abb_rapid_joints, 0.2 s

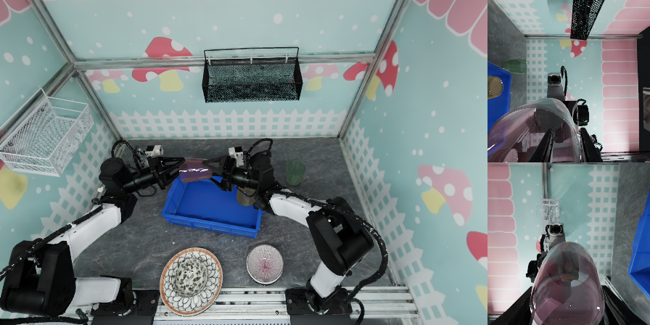R joints 32 95 54 41 -41 90, 335 42 276, 28 96 -1, 0 -2 -100, 63. L joints -7 77 41 40 58 -93, 339 122 303, 44 -90 3, -2 2 100, 24. Camera -129 -76 880, 63 0 -77, -1 -100 -1
T_ROB_R: MoveAbsJ [32.3,95.1,53.6,41.4,-40.9,89.6], vmax, fine, tool0;
T_ROB_R: g_MoveTo 63.2;
T_ROB_L: MoveAbsJ [-6.8,76.9,41.1,39.8,57.6,-92.6], vmax, fine, tool0;
T_ROB_L: g_MoveTo 23.6;

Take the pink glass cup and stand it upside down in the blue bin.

T_ROB_R: MoveAbsJ [32.5,94.5,53.7,39.0,-39.9,88.1], vmax, fine, tool0;
T_ROB_R: g_MoveTo 56.6;
